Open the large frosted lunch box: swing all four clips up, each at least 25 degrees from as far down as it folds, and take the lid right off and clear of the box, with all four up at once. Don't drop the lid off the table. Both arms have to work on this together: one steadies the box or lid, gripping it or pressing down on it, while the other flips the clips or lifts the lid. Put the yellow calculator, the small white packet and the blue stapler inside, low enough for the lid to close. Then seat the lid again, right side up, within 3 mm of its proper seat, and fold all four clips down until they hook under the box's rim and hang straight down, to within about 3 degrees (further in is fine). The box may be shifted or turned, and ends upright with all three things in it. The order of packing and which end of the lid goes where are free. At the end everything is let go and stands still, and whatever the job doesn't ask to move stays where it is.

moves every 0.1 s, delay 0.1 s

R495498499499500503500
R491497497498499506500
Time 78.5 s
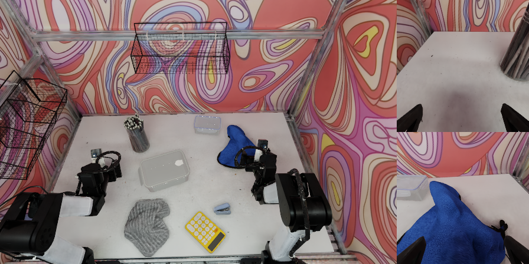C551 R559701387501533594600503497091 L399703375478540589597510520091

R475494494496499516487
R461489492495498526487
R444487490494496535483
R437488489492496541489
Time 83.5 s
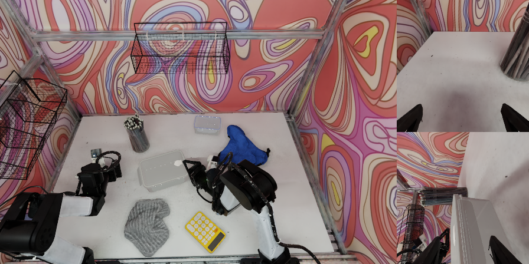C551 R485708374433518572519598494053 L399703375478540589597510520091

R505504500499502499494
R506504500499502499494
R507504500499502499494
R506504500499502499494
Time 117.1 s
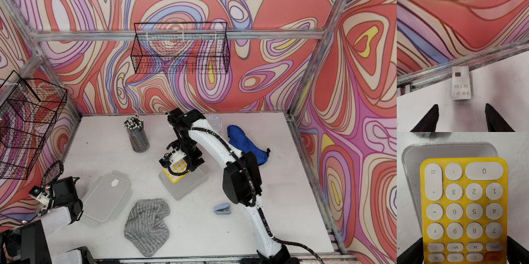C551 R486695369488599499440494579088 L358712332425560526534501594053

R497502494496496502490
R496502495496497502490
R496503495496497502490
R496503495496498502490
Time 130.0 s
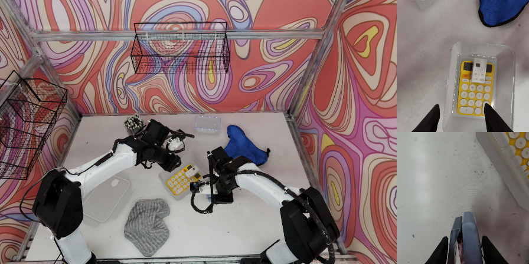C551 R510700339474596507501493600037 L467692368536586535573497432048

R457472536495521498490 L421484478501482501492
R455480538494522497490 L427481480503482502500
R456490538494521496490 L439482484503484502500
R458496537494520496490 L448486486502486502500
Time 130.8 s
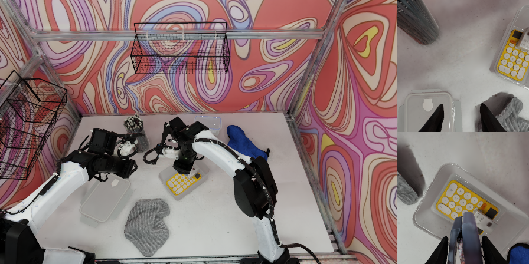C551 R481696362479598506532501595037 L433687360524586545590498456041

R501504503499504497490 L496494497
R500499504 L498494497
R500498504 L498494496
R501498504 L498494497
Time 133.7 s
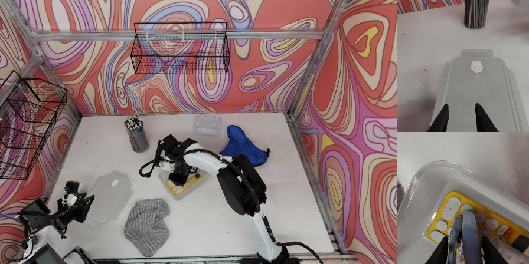C551 R477716360482598506536501593039 L391711339527552581595498469030

R503502499500500500513 L474499514505510492500
R503500499 L479497513503509491500
R504495498499500499500 L491498509503507492500
R505489497 L498499505503505493500
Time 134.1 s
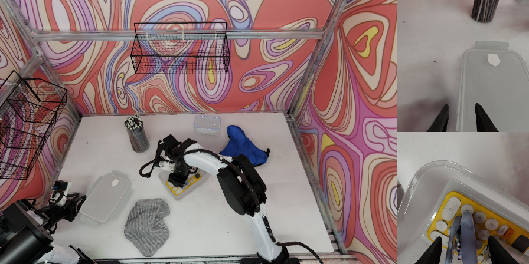C551 R477716359482598506536501593051 L381713343535551578593492464030

R505476497499500499500 L503498502504503494500
R505465497 L503495502504503495500
R502452499 L502493503504502496500
R502444500500501501500 L502493503504502497500
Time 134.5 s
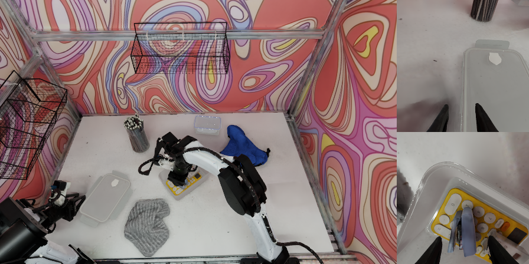C551 R477709360483598505536501593051 L381714343536551578592490463030

R484442504504502508500 L503493503504502496500
R467447507507503514500 L503493503504502496500
R446469507508503521496 L502495502503502497500
R428485509508503526500 L501496501502501498500
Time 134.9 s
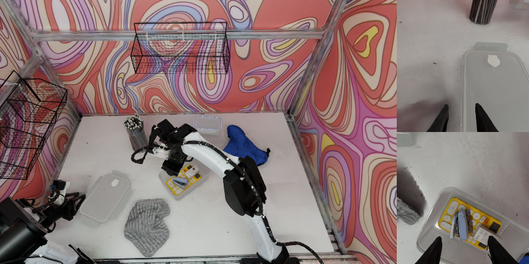C551 R470694363475596512538498592051 L381713344538549579592489462030

R419503511505504529491 L501498500
R415514515503504530493
R416522517498504530489
R417520518495504530493
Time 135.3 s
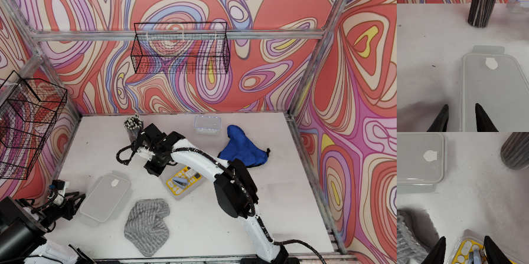C551 R447701364455588516541505591039 L382712344539547579591488461030

R421513518492504530490
R426509516490503528493
R438504512489502524495
R449503509488501521500
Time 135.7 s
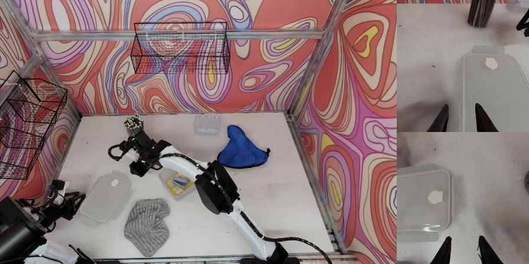C551 R426710370437577512543522587029 L382712344539547579591488461030

R467501504490500516500
R478499501492499512500
R488496500495499508500
R491493502498499507500
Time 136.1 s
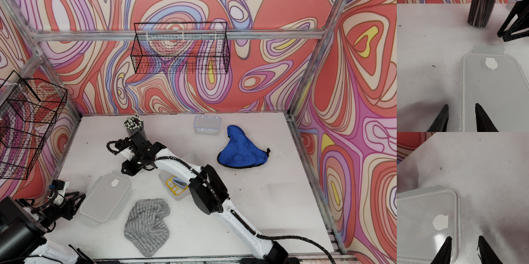C551 R418712371430571507542534584029 L382712344539547579591488461030

R495493501499499505500
R496495502500498504500
R496495502500498504500
R496495502500498504500
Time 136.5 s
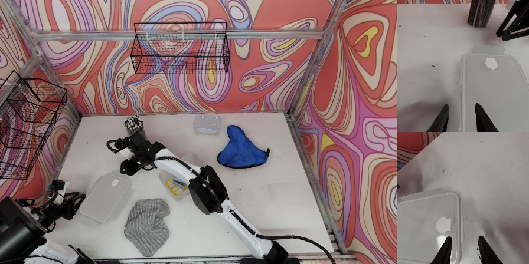C551 R418711371428570506541536584029 L382712344539547579591488461030

R497497502500499503500
R498499502
R498500502
hold
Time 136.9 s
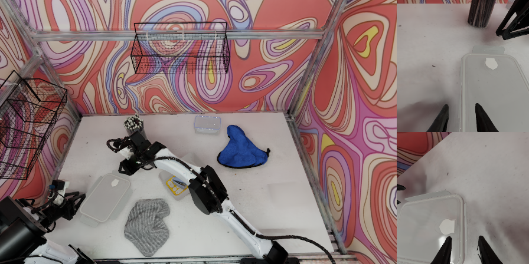C551 R417710371427568505539537584029 L382712344539547579591488461030

hold
R501502501
R501502500
R501502500
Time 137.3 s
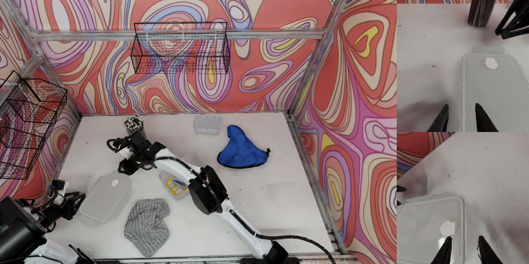C551 R416710371426567505539537585029 L382712344539547579591488461030

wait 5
R501503500
R500504499
R499508498 L499503500
R498511496 L499505500501500501500
R498514495 L499512500
R497512495 L500519499
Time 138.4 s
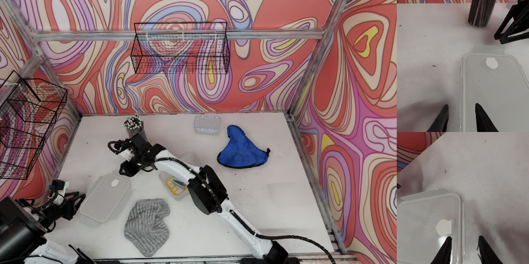C551 R418717370428569503540538584029 L381713344539547579592489461030

R495504496502500502500 L500523499
R492496496504500503500 L500522499500501501500
R491492496504500503500 L498516500
R493493495503500502500 L498511500
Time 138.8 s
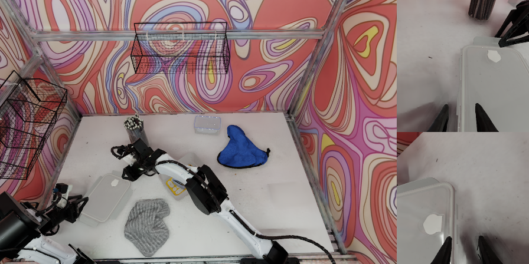C551 R417722370427568504540538584029 L382719343540548578591487462030

R497492494501500500494 L499507500501501502492
R499492494501500499494 L501505500501501501492
R500492494500500498488 L501504499500501500488
R500491495501500498491 L502503499500500500491
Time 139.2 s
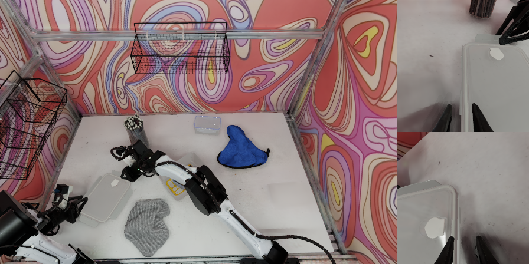C551 R416722369426567504539538584020 L381720343539548579592489461019

R500491495501500498488 L502503499500500500488
R501491496501500498492 L502503499500500500492
R502492497500500498489 L502502499499500499490
R502493500500501499494 L502501499499500498493
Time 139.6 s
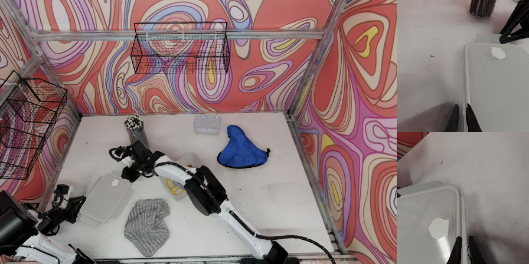C551 R416721368427568504539537584005 L381720343538548579592491461006

R501493501 L502501499499501498495
R500493502 L502501499499500499495
R500494502 L501501499499500499495
R499494502
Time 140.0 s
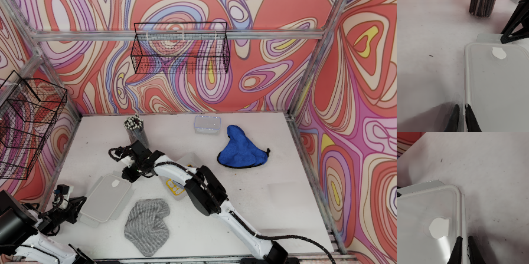C551 R416721368428569504540537584005 L382720343539547579592490461006

R499494502
R498495502
R498495503
R498495503
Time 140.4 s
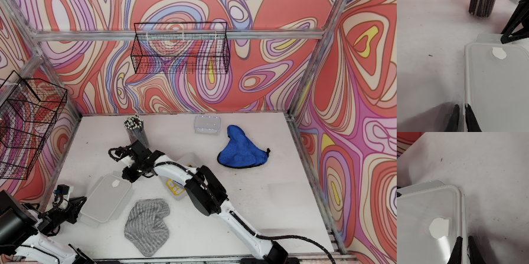C551 R417721368428569504540537584005 L382720343539547579591489461006

R498495503
R498495503
R498495503
R498495503
R498495502
R498493501 L500498500
R498491501 L501495499499500499495
R499482501 L501486499
R498473501501499501496 L501477499
R501461500501498502496 L505466498500499499495
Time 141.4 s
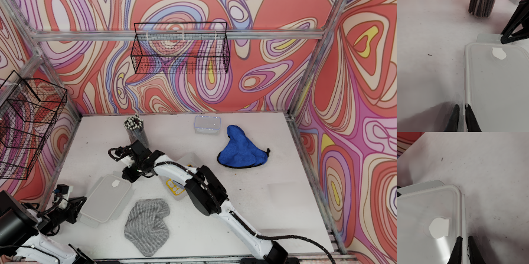C551 R417719367428570503540538583005 L382718343539549578591488461006

R503454499500497503496 L508460497500498498495
R514453497498495504496 L520460493498495494495
R522453496495493505496 L529461491497493490495
R535457496492493505496 L540464492496492486495
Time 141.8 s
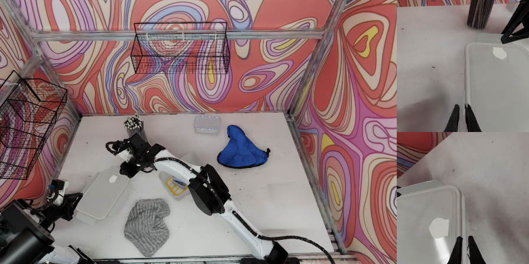C551 R419705367426567502537538585005 L385704342536547580593491464006

R543462496490494506496 L547469493494493482495
R550469500488496507496 L550474500493495479495
R552472503488498508496 L550477507493496478495
R555478508488501509496 L551482516493499477495
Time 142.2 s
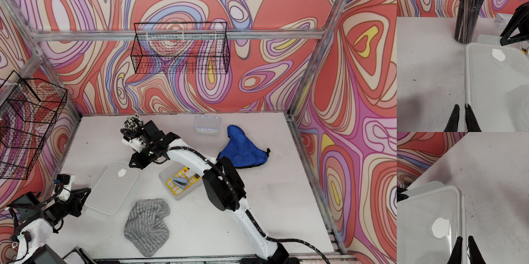C551 R435694367423564494535549580005 L401694341541545579591479465006

R557482512488503510496 L551485522494502478495
R558483515488505512496 L550485528495504478495
R558484517489506513496 L549483532497505479495
R558484517490507514496 L550483534497506481495
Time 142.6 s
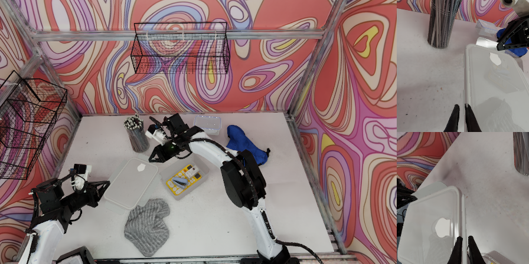C551 R456691370420559491539562568005 L419691348556543571582459461006

R558481519491508515496 L550479535498507482495
R557480519494509516496 L550480536499509484495
R557480518496510517496 L549481536500510485495
R556488514498511515496 L548488533499512487495
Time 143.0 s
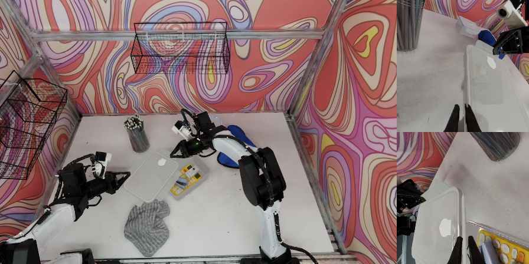C551 R476690375414551497541573555005 L436690357570538560569444454006

R554493511498512515496 L546493530499513489495
R549499507500513514496 L542499527499514491495
R544502504501513513496 L539502524500514493495
R539504502503512511496 L535504522501514495495
